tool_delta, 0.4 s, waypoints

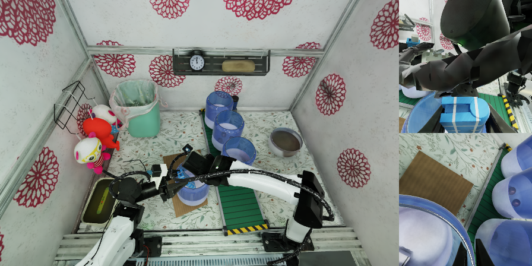R 35 701 395, -8 74 67, 71 -43 56, 9. L -48 643 299, 94 -6 34, 34 -8 -94, 45. Camera 888, 2 78 62, 100 -2 0

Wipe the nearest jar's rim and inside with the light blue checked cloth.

R499496504502500502491 L489505483498501501455
